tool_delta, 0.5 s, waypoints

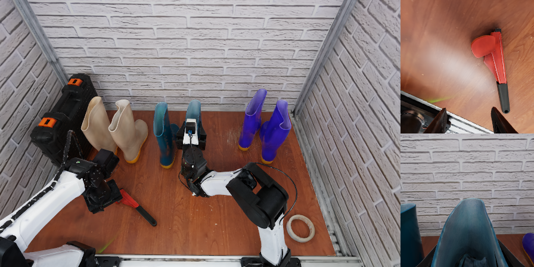R -21 643 550, 4 -14 99, 100 1 -4, 59. L -309 779 299, -2 100 3, 83 1 56, 51. Camera 892, 1 78 62, 100 -1 0

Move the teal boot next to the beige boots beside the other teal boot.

R496499499500498498530 L500500500500500500501
